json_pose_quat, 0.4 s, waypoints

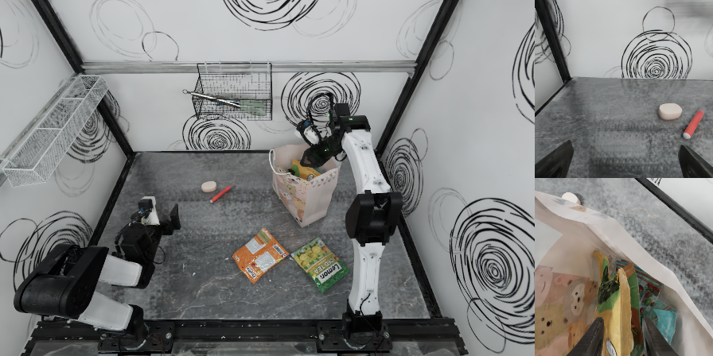R 485 -198 228, 29 49 -82, 75 -65 -13, 34. L 357 292 134, 99 2 -14, 2 -100 0, 93. Camera -128 -61 879, 64 0 -77, -1 -100 0
{"right": {"position": [0.485, -0.198, 0.228], "rotation": [0.176, -0.877, -0.378, -0.240], "gripper": 0.034}, "left": {"position": [0.357, 0.292, 0.134], "rotation": [0.007, -0.755, -0.007, -0.655], "gripper": 0.093}}

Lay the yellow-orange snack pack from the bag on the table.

{"right": {"position": [0.478, -0.193, 0.205], "rotation": [0.198, -0.881, -0.381, -0.201], "gripper": 0.033}}
